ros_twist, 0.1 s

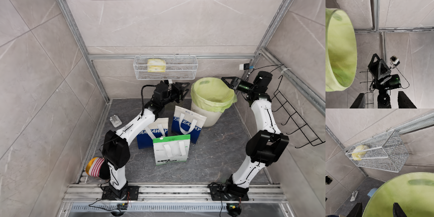R 515 -296 408, 68 73 -6, 61 -60 -51, 39. L 444 -70 406, 57 -82 4, -2 3 100, 41. Camera -122 62 887, 65 1 -76, 0 -100 -1

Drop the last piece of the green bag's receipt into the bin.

right_twist: {linear: {x: -0.030, y: -0.031, z: 0.023}, angular: {x: 0.03, y: 0.00, z: 0.01}}
right_gripper: {position: 0.041}
left_twist: {linear: {x: 0.000, y: 0.000, z: 0.000}, angular: {x: 0.00, y: 0.00, z: 0.00}}
left_gripper: {position: 0.042}
